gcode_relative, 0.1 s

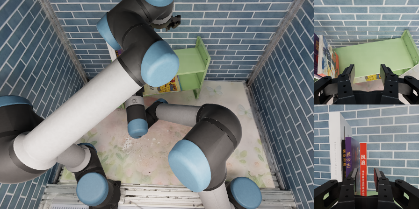R 464 169 419, 97 18 16, 18 -98 0, 26. L 478 39 612, 65 0 -76, 0 -100 0, 42. Camera -113 29 1000, 55 3 -83, 2 -100 -2

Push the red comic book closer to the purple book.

M2
